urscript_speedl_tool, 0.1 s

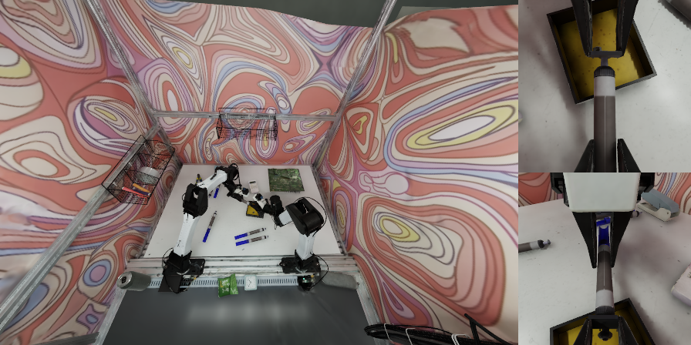R -17 850 465, -83 33 44, 48 3 88, 24. L -97 858 507, 49 83 -28, -46 -2 -89, 18. Camera 921, 2 75 66, 100 -3 0

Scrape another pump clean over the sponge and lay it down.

speedl(in_tool([0.005, 0.003, -0.010, 0.00, 0.00, 0.00]), a=5) # right
rq_move(255) # right
speedl(in_tool([0.008, 0.001, -0.006, 0.00, 0.00, 0.00]), a=5) # left
rq_move(255) # left
